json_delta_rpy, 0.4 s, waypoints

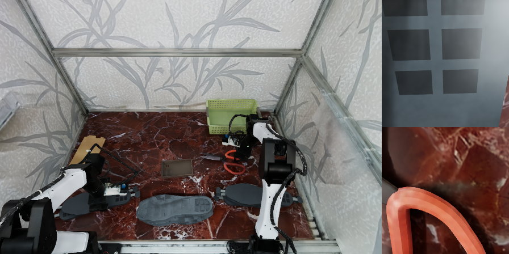R 432 -297 14, 8 25 -96, 94 -33 -1, 76. L 198 304 29, -2 -1 -100, -98 -17 2, 86. Camera -124 -59 888, 64 0 -76, 0 -100 0

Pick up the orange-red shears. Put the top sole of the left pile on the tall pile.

{"right": {"position": {"x": -0.3, "y": -1.0, "z": -3.3}, "rotation": {"roll": -0.4, "pitch": 0.1, "yaw": 0.2}, "grip": 0.80}, "left": {"position": {"x": 4.1, "y": 0.0, "z": -0.5}, "rotation": {"roll": 0.0, "pitch": -0.7, "yaw": 0.2}}}
